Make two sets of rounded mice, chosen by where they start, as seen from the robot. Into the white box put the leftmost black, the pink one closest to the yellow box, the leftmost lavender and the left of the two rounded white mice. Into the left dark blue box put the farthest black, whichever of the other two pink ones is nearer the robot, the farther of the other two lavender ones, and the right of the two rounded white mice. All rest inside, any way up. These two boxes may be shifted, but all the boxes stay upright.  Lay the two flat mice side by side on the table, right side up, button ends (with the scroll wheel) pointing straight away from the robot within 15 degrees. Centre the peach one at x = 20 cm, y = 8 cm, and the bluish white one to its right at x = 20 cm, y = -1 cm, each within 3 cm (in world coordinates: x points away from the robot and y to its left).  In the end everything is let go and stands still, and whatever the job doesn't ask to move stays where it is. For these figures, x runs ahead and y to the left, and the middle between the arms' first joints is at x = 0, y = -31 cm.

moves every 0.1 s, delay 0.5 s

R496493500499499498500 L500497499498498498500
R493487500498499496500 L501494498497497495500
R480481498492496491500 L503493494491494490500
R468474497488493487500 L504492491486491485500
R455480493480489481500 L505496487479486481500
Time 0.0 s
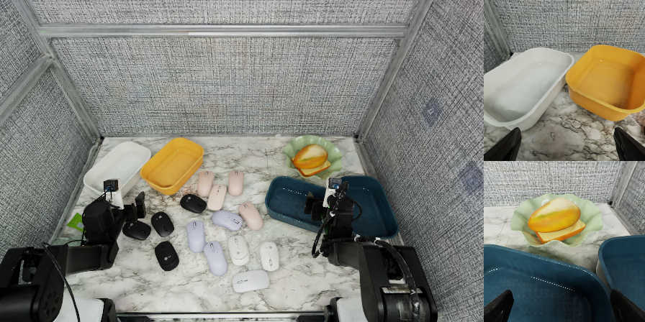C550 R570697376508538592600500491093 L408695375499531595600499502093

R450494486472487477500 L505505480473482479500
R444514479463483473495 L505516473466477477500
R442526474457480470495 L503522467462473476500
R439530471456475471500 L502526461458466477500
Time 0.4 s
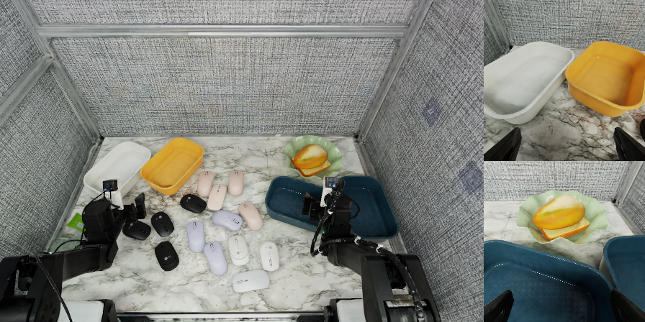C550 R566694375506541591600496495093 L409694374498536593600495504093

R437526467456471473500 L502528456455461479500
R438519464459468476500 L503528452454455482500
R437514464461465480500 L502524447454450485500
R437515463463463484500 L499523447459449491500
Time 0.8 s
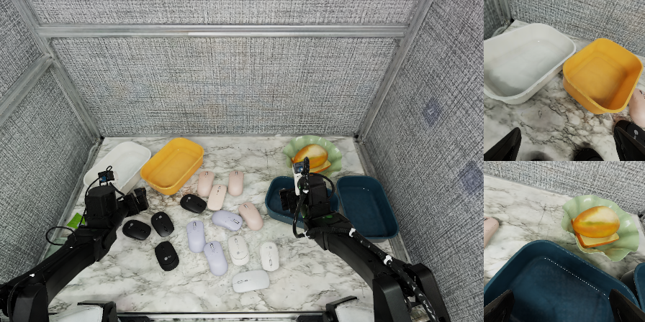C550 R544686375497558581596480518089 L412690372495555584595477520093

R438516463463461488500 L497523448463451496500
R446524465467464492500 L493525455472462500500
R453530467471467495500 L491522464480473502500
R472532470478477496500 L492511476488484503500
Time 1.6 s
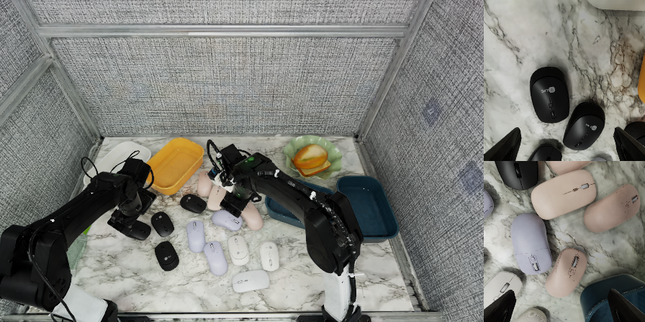C550 R498695367488597522552487585088 L418701356481597517544492590093

R498501493497497500500 L495501491495498504500
R499501493497498499500 L495500493496498503500
R499501494497498499500 L497498496498499502500
R499501494497498499500 L498498499
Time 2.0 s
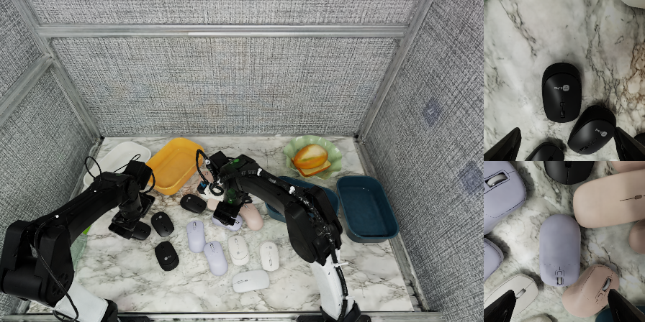C550 R492703362489599507538498592088 L417703353480597512536496593093

R499501495
R500501497
R500501498
hold
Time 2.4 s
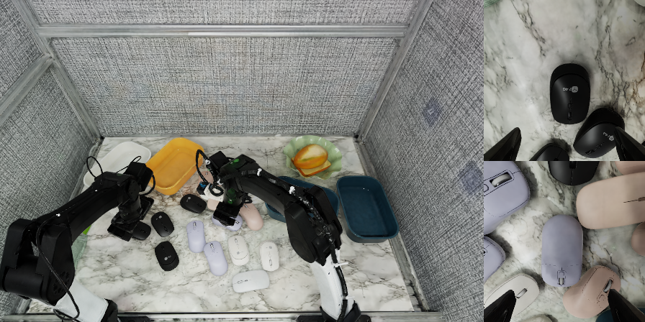C550 R492703362488599506537499593088 L416704351478597508534500594093

hold
hold
R498508502500502500500 L498510503499501500500
R496517504499504499500 L494520506499502501500
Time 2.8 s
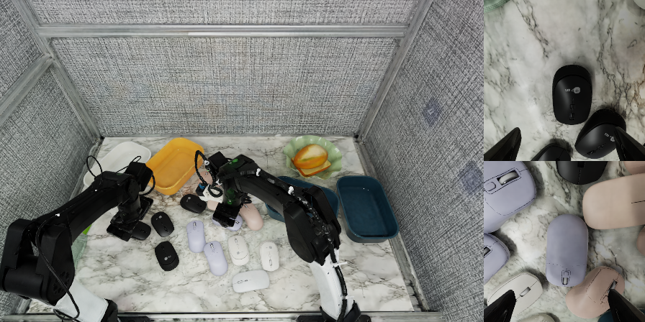C550 R492704361488599504536501593088 L416703351477597507533501594093

R493529506499506499500 L490534510
R491537508500507500500 L487544510
R491536509501506501500 L486544508
R493535507502505501500 L489538508
R496529505502503501500 L493525509504502500488
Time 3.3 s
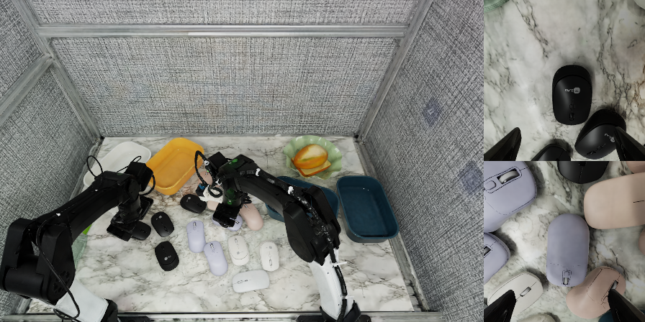C550 R492704361489599503536501593088 L416704351477597507533501594093

R497525503501503501500 L495517508504502500488
R498518503501502501491 L496512507503502500484
R498516503501502500491 L497510505501501500491
R499515502501502500486 L497508501500501500466
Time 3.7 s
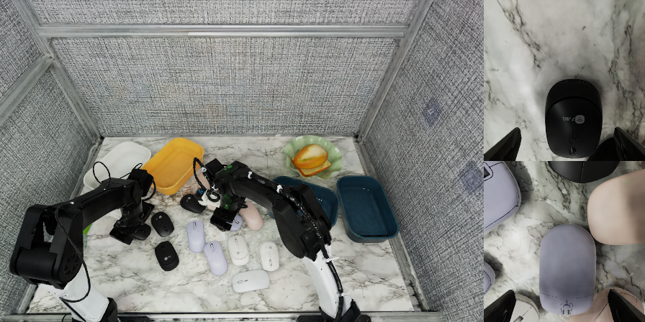C550 R489714362490600502539502592088 L413716353476597504534505594093

R500517501500502500491 L497506499500501500470
R500517500499502499466 L497504498499501500484
R502517498499501499471 L497503497499501500484
R503513496498501499484 L499489496500501500484
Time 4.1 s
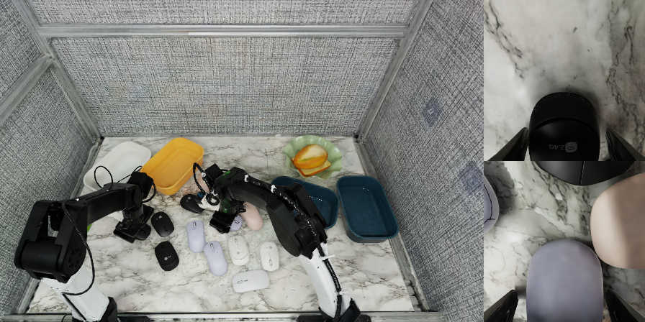C550 R488720363490599502540502592084 L412721355476597507535502594077

R503510495497501499485 L502475496502501500490
R503494497498501499485 L500454501502505499490
R503477498499501500490 L498436508503509499490
R512454502501500500490 L490436526501523498490
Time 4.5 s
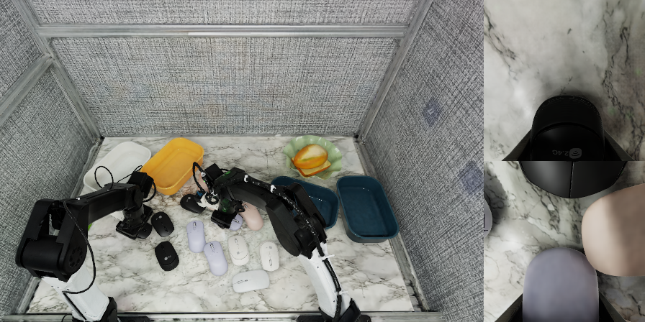C550 R487721365489599505541500591057 L412721356477597508535501594060

R521435505503499500490 L484448535497535498490
R544430508505499499490 L473465551497549501490
R564429512507499498490 L471480565498560504490
R583444521511499498490 L470492573500568508490
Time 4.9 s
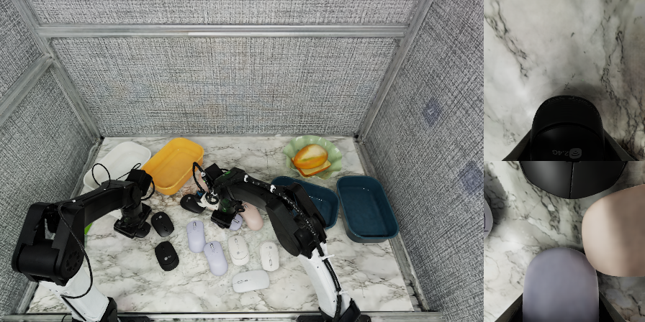C550 R487720364489599505541500591058 L412715356477597509536500593060

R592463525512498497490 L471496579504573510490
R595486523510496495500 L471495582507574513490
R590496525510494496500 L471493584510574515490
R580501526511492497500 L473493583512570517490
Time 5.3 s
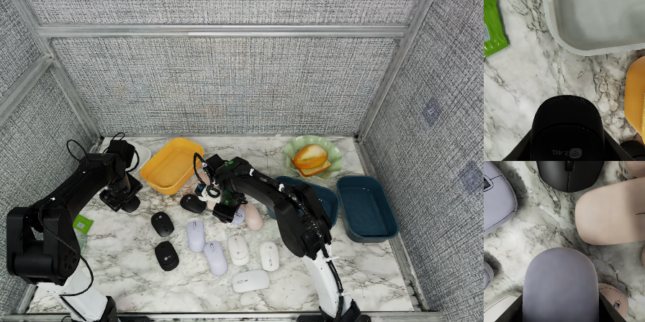C550 R491707365489599505538500592057 L405696372480596519562497579060

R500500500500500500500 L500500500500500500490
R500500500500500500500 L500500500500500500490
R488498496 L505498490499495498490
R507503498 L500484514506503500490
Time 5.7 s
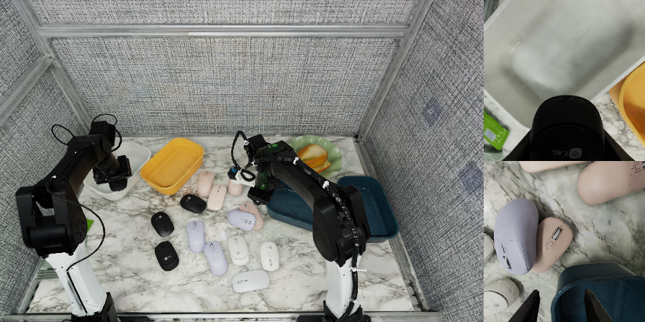C550 R520696372490599512540493591042 L394696395487595528596505527060

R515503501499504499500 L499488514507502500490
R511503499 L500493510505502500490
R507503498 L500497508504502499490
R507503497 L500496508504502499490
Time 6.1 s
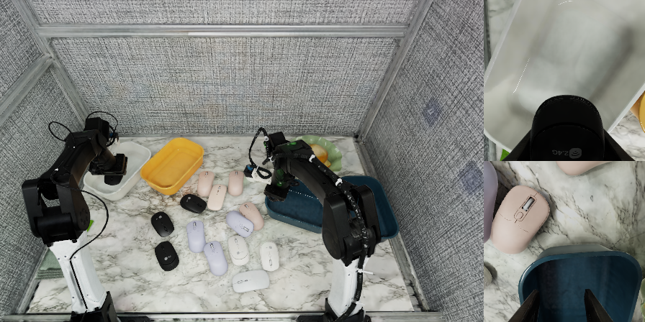C550 R527697375490599514537491592042 L389700401489595528599510506060

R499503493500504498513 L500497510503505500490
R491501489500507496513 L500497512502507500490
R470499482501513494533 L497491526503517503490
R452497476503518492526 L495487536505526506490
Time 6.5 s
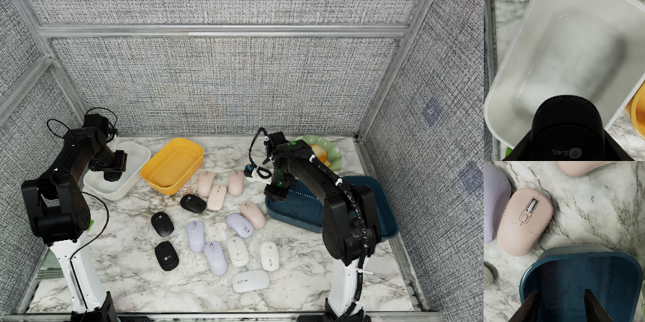C550 R529697376490599514538491592042 L389697402489594531599510505060

R439497470504523491521 L493489545506534510490
R437496469505527491508 L492493546505538512490
R446500477506529492505 L494502536503531510490
R455503481507529492500 L497510523500523507490
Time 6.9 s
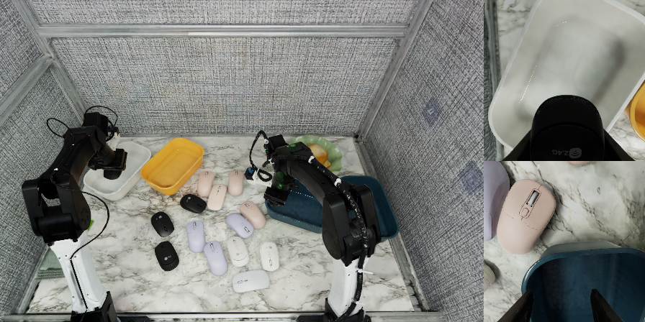C550 R530699374492599511541493591054 L389696404488594533599512502060

R474508489506524494500 L501512506497514503490
R488509497505519495500 L501507501498508501490
R499505502505513497500 L501502499499505500490
R502500506505509498500
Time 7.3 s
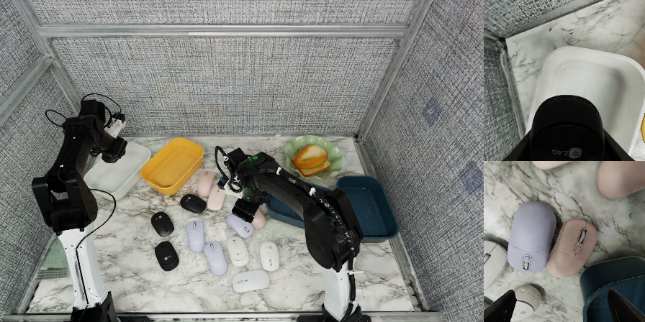C550 R507699362502599514552487585088 L386691421490589545594523474060

R501497506504505499500
R500497506504503499500
R500497505503503499500
R500497505503502499500
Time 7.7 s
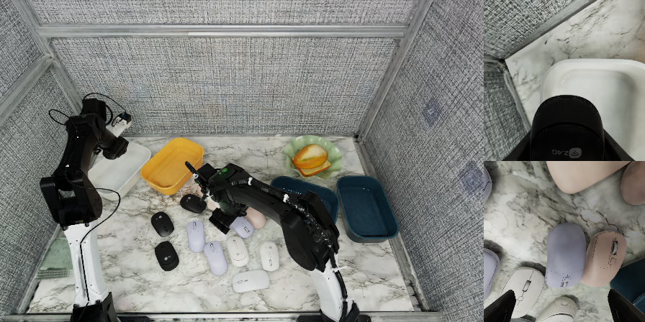C550 R496703357510598515565482574088 L385693425492589545587528460060

R500497505503502499500
R499498504
R499499502
hold
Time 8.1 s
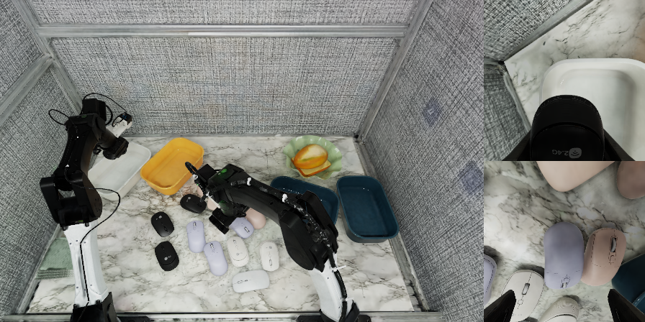C550 R497703357512598516568481571088 L386694425493589545587528459060

hold
hold
hold
R499501497500500502500 L501500499502499499490
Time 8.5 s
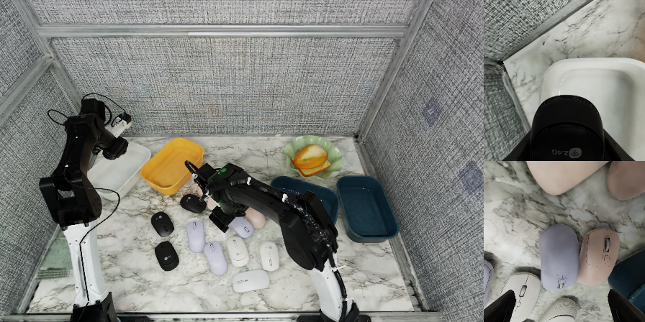C550 R497703358513598518569478569088 L386694425494589545587527458060

R498502494501501504500 L501500498504498498490
R497511491501502505500 L502515500504497496490
R496518489500502506500 L501519506507496496490
R496521494501502506500 L499526521509496497490
R495522500501501506500 L499534531508497498490
R495522503501500506500 L499529533508498499490
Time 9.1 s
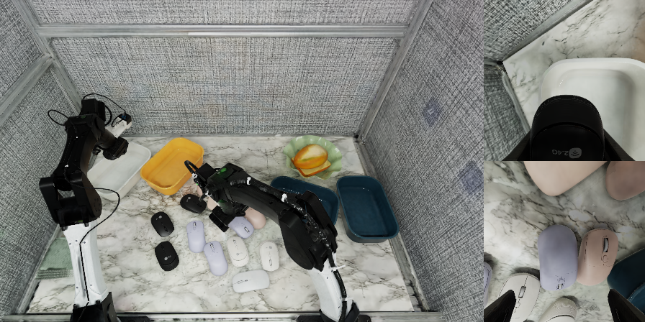C550 R497703359513597518570478568088 L386694425494589545587527458060

R496523504500499504500 L500533527505499499490
R496522502499498503500 L502524515
R498521501498498502500 L502509512503499499490
R499518500498498502491 L502497512504499500514
